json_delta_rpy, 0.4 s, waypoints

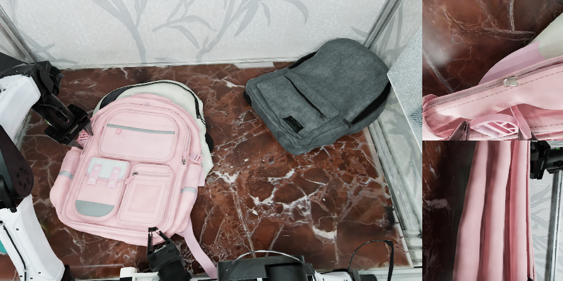R 142 116 65, 89 44 -13, 11 7 99, 42. L 405 329 81, -6 -19 -98, 82 -57 6, 41. Camera -7 -26 789, 48 0 -87, -4 -100 -2

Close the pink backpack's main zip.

{"right": {"position": {"x": 1.5, "y": -1.9, "z": -0.1}, "rotation": {"roll": 0.4, "pitch": 0.0, "yaw": -0.7}, "grip": 0.01}, "left": {"position": {"x": -10.9, "y": -1.9, "z": 6.8}, "rotation": {"roll": 4.2, "pitch": 0.2, "yaw": 23.1}, "grip": 0.50}}
